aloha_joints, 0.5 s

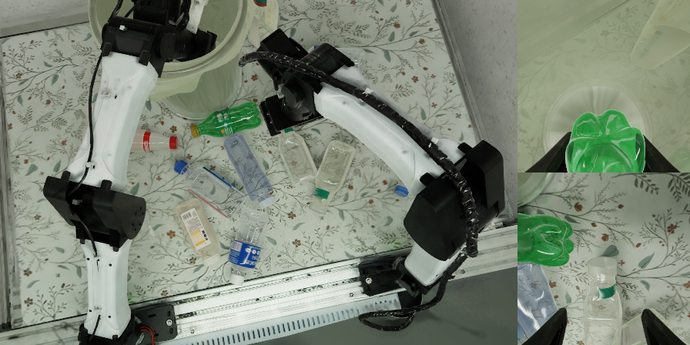R joints 27 117 96 -65 -1 18, 367 -118 98, 9 5 -99, 16 -99 -3, 72. L joints -24 148 148 -58 6 9, 554 38 134, 44 -31 -84, -57 -82 0, 56. Camera 149 -9 771, 17 -3 -98, -20 -98 0
[-0.423, 2.584, 2.581, -1.018, 0.099, 0.152, 0.60, 0.463, 2.046, 1.679, -1.126, -0.019, 0.315, 0.77]

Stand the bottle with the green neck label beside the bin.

[-0.422, 2.588, 2.595, -1.027, 0.099, 0.155, 0.80, 0.468, 2.088, 1.607, -1.011, -0.018, 0.322, 0.76]
